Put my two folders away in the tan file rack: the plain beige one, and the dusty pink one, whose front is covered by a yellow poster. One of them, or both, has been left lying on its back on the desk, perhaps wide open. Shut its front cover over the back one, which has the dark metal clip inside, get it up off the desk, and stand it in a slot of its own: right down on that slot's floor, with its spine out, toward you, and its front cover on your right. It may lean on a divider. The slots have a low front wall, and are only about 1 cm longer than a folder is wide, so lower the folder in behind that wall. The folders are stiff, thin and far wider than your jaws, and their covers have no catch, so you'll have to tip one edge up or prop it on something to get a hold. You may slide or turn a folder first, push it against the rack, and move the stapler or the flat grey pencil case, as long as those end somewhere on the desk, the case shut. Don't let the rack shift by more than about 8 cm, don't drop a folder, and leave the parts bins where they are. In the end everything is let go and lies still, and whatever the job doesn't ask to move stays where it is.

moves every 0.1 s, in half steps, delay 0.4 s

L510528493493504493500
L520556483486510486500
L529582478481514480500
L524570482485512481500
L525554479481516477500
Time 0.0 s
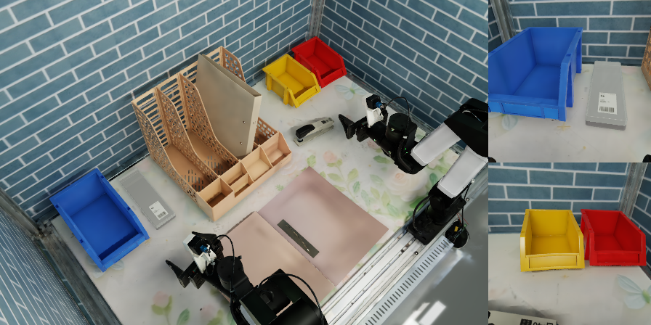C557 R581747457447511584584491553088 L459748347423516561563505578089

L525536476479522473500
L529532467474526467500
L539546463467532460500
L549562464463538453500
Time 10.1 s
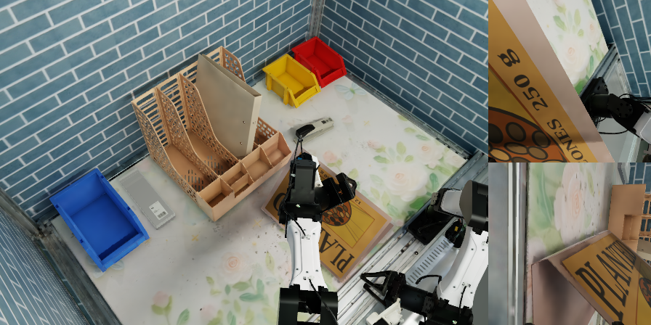C557 R576766330422542546466409524043 L561730377567554551563422500089

R499500496 L450492468496498498487
L444506468492496494487
L431510463489492491493
L424506462489490486491
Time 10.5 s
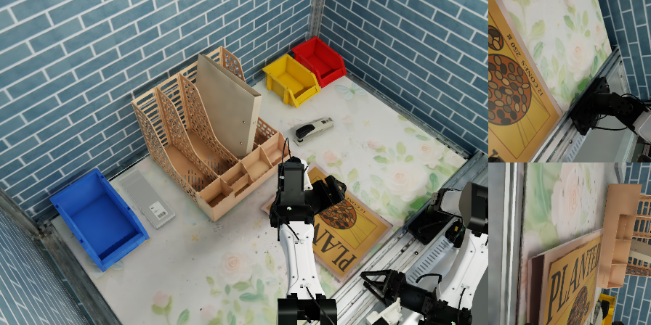C557 R576766331422540548465408519043 L553729374566556551561421507083

L427502459491492481491
L433500462493492479495
L433502465496490479495
L436506467499488479495
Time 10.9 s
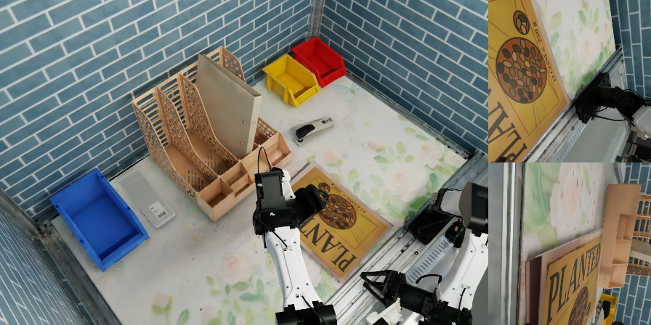C557 R576765331421540547466408521043 L543730368566556549556419517068

L437510472499488482500
L458510482502494487500
L465512489503496492500
L468510492504496493500
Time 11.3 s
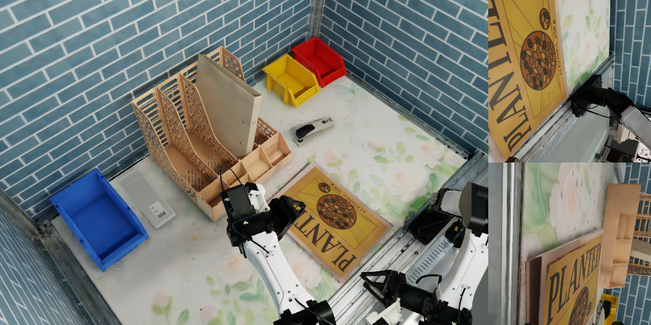C557 R576766331421540547466408521043 L528730360568551553542414529058

L463512494503494494500
L463514494502492496500
L472512497503494497500
L476512498
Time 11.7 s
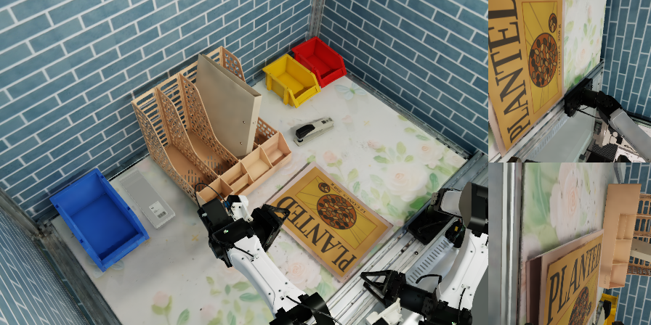C557 R576766331421540547466408521043 L522731357569547556534412532057

L477512500504496499500
L477512500
L476512498503496500500
L477510500
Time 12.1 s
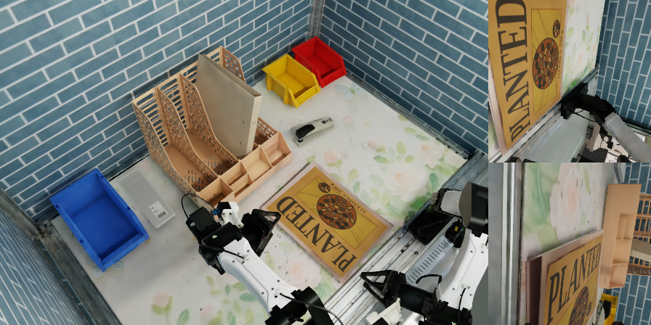C557 R576766331421540547466408521043 L517732356568544559528411535057

L483508502
L489508505
L490504507
L490504507
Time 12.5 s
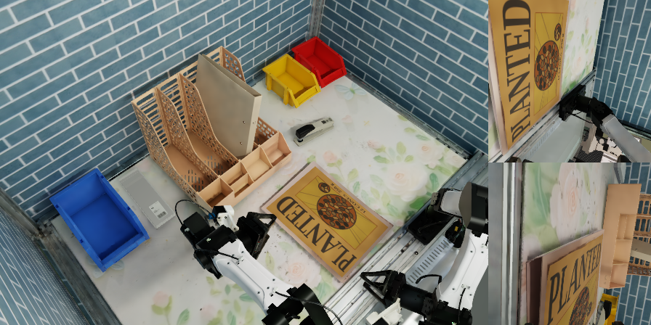C557 R576766331421540547466408521043 L514733354567543561525410536057

L490504507
L490504507
L490504507
L491502505
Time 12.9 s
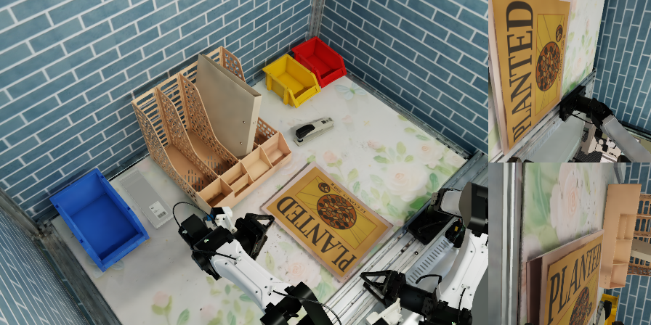C557 R575766331421540547466408521043 L514733354567543561525410536057

L494500506
L496498504
L496498504
L497498503
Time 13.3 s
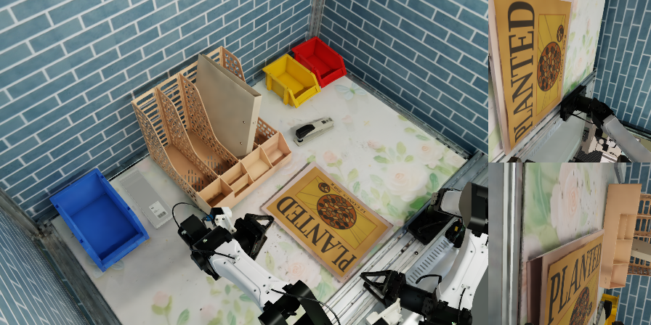C557 R576766331422540547466408521043 L514734354567543560525410536057

hold
hold
hold
hold
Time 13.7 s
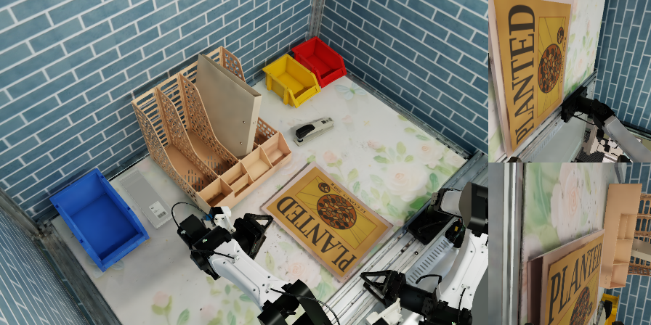C557 R576766331422540547466408521043 L513734355567543561526410535057

hold
hold
R500514511497498500500
R500524520496498501500
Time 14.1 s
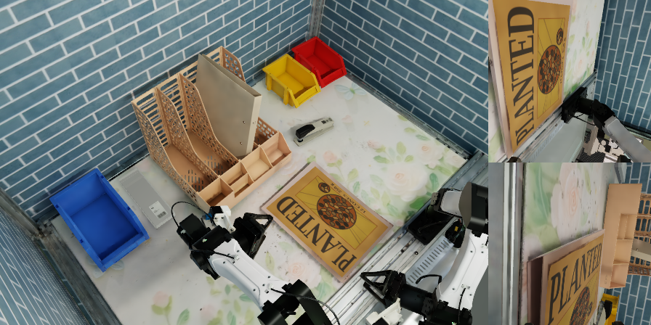C557 R576766331422540547466408521043 L513734355567543561526410534057

R499530528496498501500
R500522523494496503500
R494512514494496503500
R490502510494498503500
R486494508496498504500
R487492510
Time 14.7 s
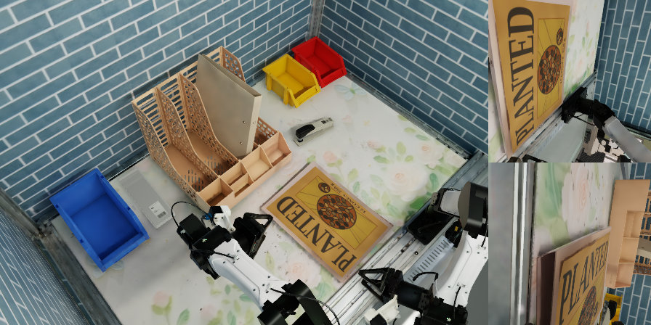C557 R576770334422541547465409521043 L513733355567543561526410534057

R488492511500498503500
R488490511
R490488507
R494486506
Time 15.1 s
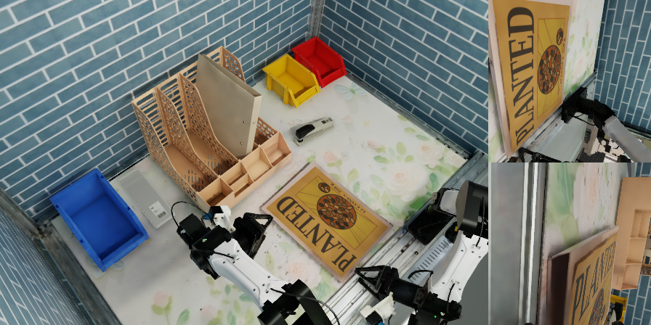C557 R575774337422542547465409522043 L513733355567543561526410534057

R496482501
R497480500500498506500
R497480503
R497480503
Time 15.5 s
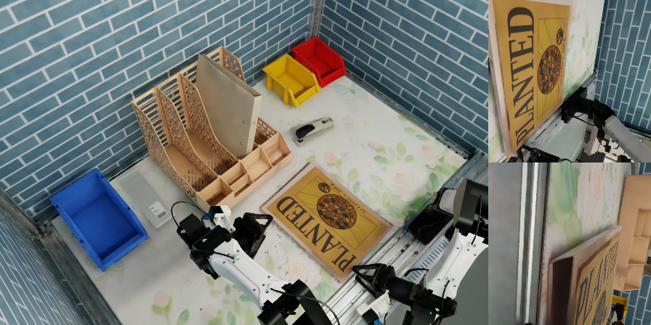C557 R573775338423542548464409521043 L513733355567543561526410534057

R498482504
R498486504
R500494503
hold
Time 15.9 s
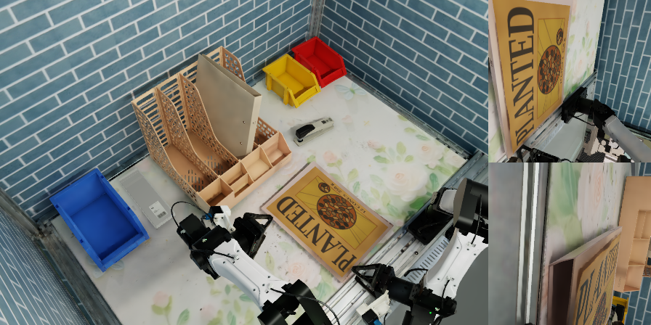C557 R573775338423542547464409522043 L513733355567543561526410534057

hold
hold
hold
hold
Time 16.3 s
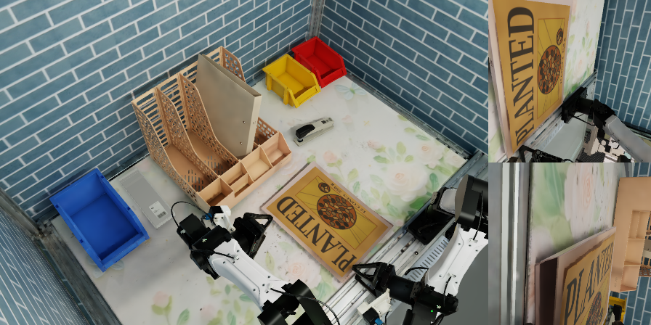C557 R573773338422541547466409522043 L513733355567543561526410534057

R486502500497496500500 L500500497497496494500
R472504497494494503500 L500500497493492490500
R460504502494496503500 L500500497493490487500
R453502500491496505500 L503500497492490486500
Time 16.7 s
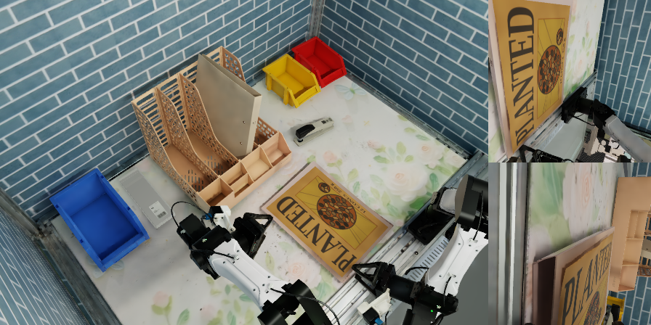C557 R573772339421540547466408521043 L513733355567543561526410534057

R456502503493498504500 L504500496493490484500
R462502506494498503500 L507500493493490484500
R470500504 L507498493493490484500
R480500502497498503500 L509496492495492486500
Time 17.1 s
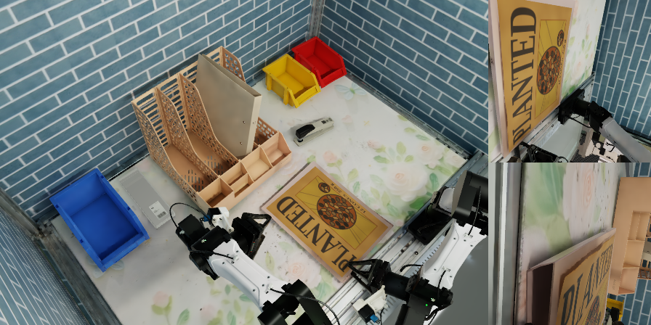C557 R570774341422541547465409520043 L512734355566543562522410538057

R493500498500498503483 L507494493497492486500
R502500493501500504483 L509494492497492486500
R502470496507500513475 L509496492496490484500
R499440496512498521483 L509494492496490484500
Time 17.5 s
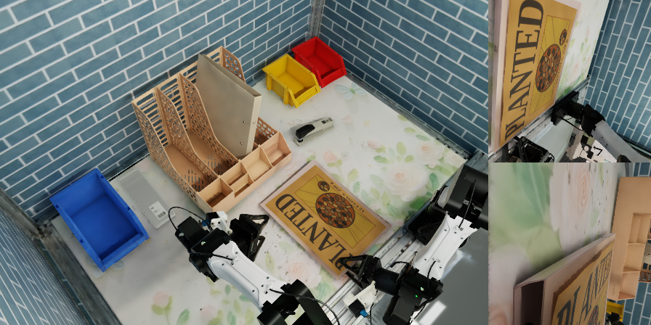C557 R565774344422540547465408520043 L512734355565542563515411544057

R492414497504498518482 L509494492496490484500
R483396497491498514489 L507494493497492486500
R486418497487498507495 L509494495497494489500
R486440500478498494500 L509494495499494490500
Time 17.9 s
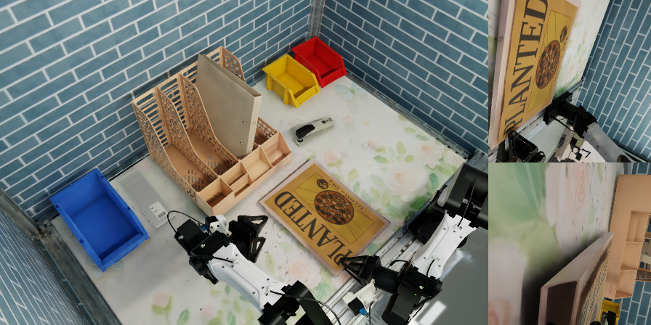C557 R565773346421538549466408517014 L511735354565541564508412548057

R486452505475496485500 L509496495499494490500
R484446510472496482500 L510496493500494489500
R484454501475498491500 L507496493499494487500
R487470490482496498498 L507496493497492486500
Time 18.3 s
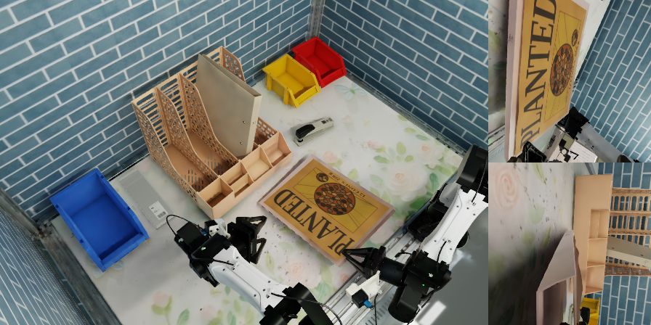C557 R563758347418530549475405517002 L511735354564540566501414551057

R485470478482492504498 L506494494497492486500
R481458477476490509498 L506496497499490487500
R476432478464488515498 L508498509500490489500
R476420481460488519498 L512500516500490492500
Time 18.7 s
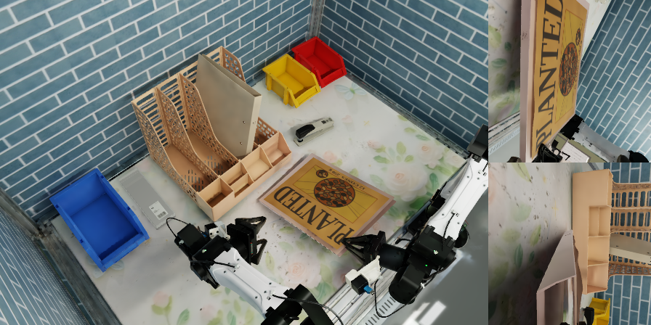C557 R562749350420539546471408527002 L511735354563539567496415553057

R479440481467488515498 L511498517502492493500
R482448484470488515498 L518500519503496494500
R483456488471488514498 L522504517
R486452491471488514498 L527506516
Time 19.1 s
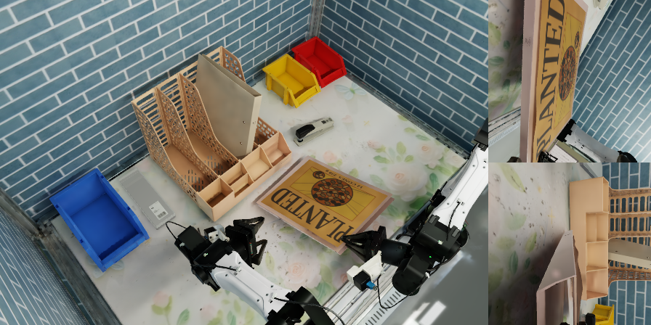C557 R561743350418540540472410533002 L510735354561538569489417555057

R485456487473490515498 L520502512
R485460484474490514498 L515502510503498500500
R485468484476490512498 L514504509
R486466488476492512498 L518508505500500500500
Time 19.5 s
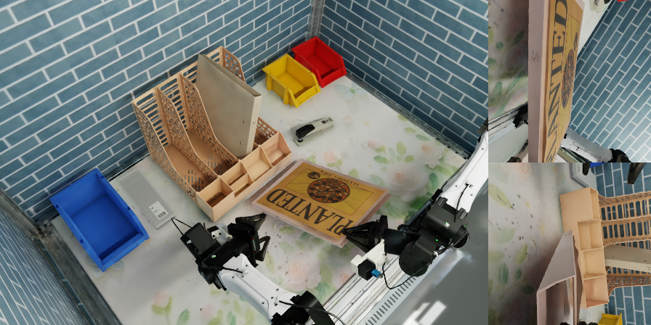C557 R560737351415540534475413542002 L512736356561536571485418555057

R486464488477492514498 L515508505
R486464486477492514498 L514508503
R486464486477492514498 L516510502500502503500
R486464486477492514498 L516508502
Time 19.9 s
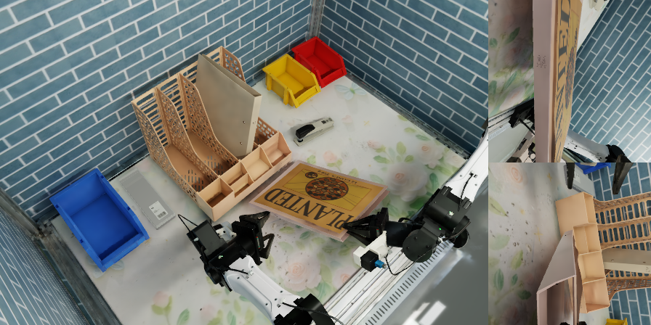C557 R560733353413540530476415546002 L515737358561535571483418555057

R485466484478492515498 L513508502
R486470480480492514498 L508508500
R486474477481494512498 L507506499
R485476476483494511498 L506506497
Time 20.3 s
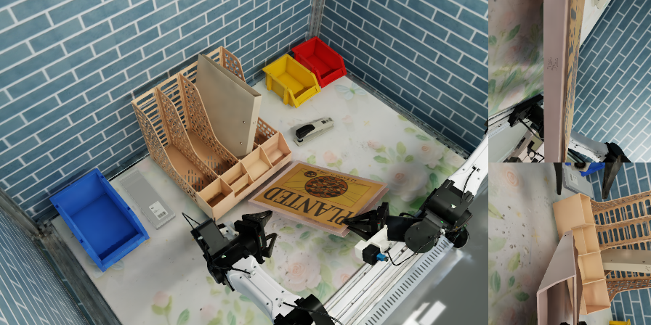C557 R560731354413540528477416549002 L516737359562535570482419556057

R485476476483494511498 L507506496
R485474476483494511498 L507506496
R485474478484494512498 L506504497
R486476483486496511498
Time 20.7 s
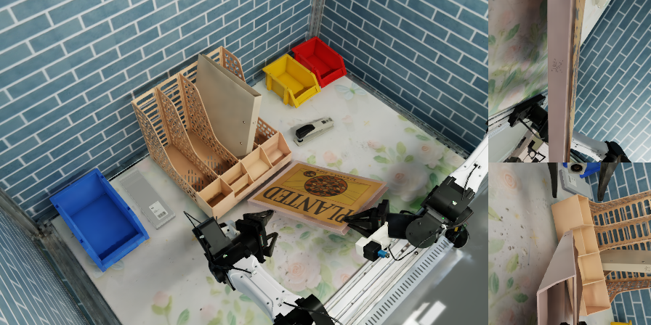C557 R560730355412540527478416550002 L517738359562535570483419556057

R490478487487498510498
R493484493493500507498
R496488498496500504498
R497490500
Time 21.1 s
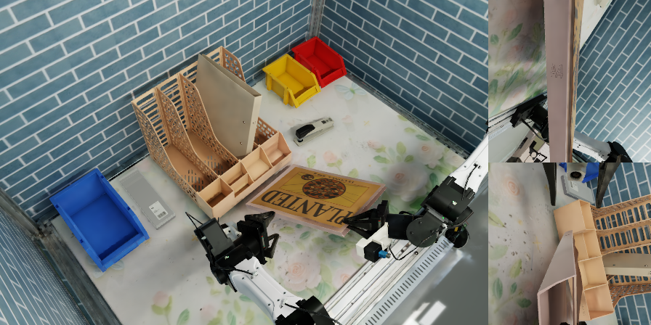C557 R559729353411539523478418553002 L517738359562536570484419556057

R499492501
R500494500
hold
hold
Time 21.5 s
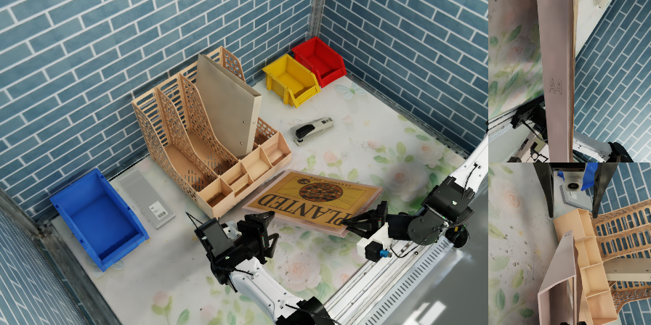C557 R558728352410538521480419556002 L517738359562536570484418556057

hold
hold
hold
hold
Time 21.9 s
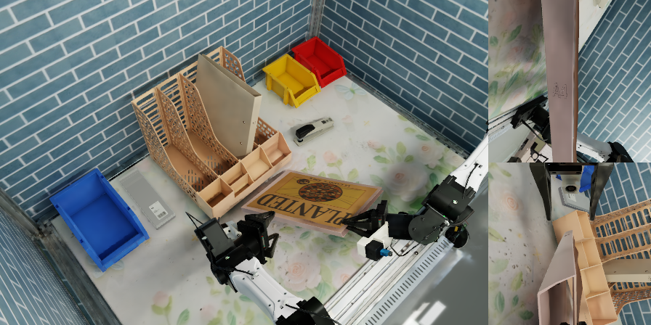C557 R558727352409537521480420556002 L517738359562536570484418556057

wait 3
L509504524504498499490
L519510549510494499490
R500504503 L529518553507496499487
L524518549504496499492
L509512538501494499482
L502514523499496499486
L495510513499496499467
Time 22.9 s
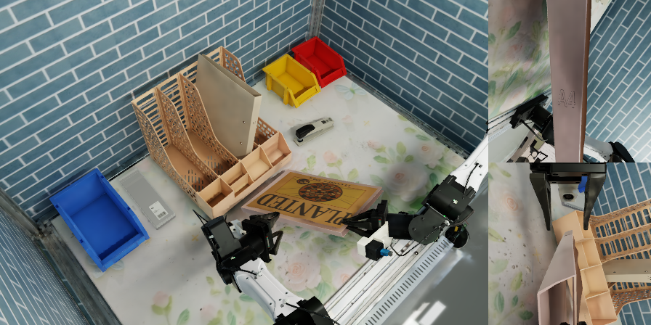C557 R558727352409537521480420556002 L522741361563535569484419556046

L494506508499496499474
R506508506506502497514 L494506506497496500484
R511510512509504495512 L494508506496496498484
R538506511510506493508 L497514497493498498484
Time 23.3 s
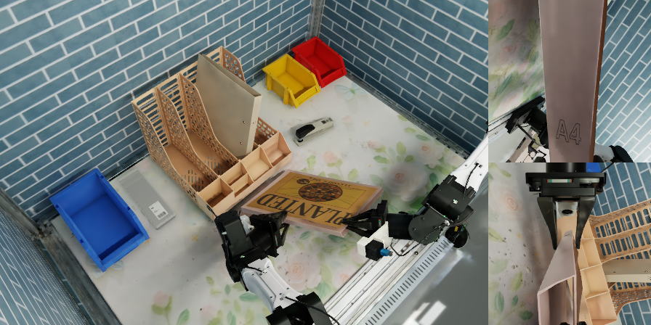C557 R558726352409537521481420558002 L525742365563533570483418555018

R563502508510506490500 L500518492489500500490
R579490502507504493500 L498498472494502511490
R583484506507506496500 L494476450497504523490
R573490513507508496500 L491462442499504525490
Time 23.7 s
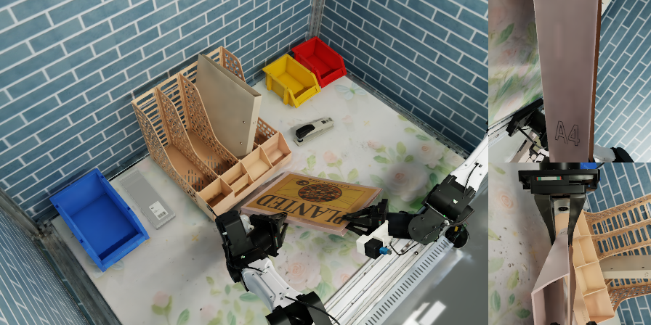C557 R559727353410537525482419555013 L525743365563534570484418555018

R575476514507508496500 L487448452509508533490
R579460516506508497500 L489436466520514539490
R568450507500504500500 L493434476529518544490
R554458507500504500500 L495434480533518549490
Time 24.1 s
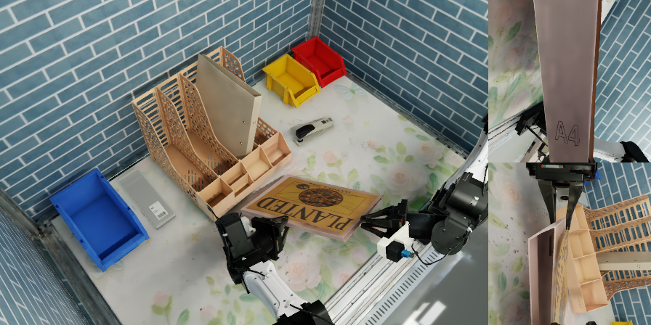C557 R569722350410537523480418553013 L525742361561538569490417555018

R531484512503506500500 L493440484534516550490
R515500507503504500500 L490442490534514553490
R505510509504504499500 L486440497534508556490
R503510506 L483436502536502557490
